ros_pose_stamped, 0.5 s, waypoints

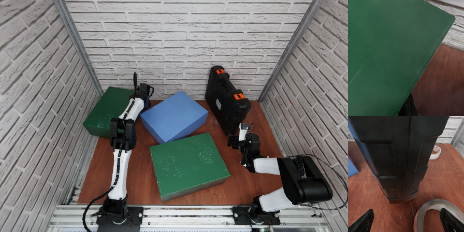R 385 -299 90, 90 -5 -44, -3 -100 6, 94. L 618 282 77, 55 25 -80, 39 -92 -2, 0. Camera -121 73 883, 63 -1 -78, 0 -100 1
right_pose: {position: {x: 0.3847, y: -0.2993, z: 0.0899}, orientation: {x: 0.848, y: 0.004, z: 0.529, w: 0.031}}
right_gripper: {position: 0.0936}
left_pose: {position: {x: 0.6177, y: 0.2819, z: 0.0771}, orientation: {x: -0.931, y: -0.183, z: -0.307, w: 0.073}}
left_gripper: {position: 0.0000}

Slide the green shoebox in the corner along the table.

left_pose: {position: {x: 0.6379, y: 0.3333, z: 0.0912}, orientation: {x: -0.943, y: -0.039, z: -0.329, w: 0.018}}
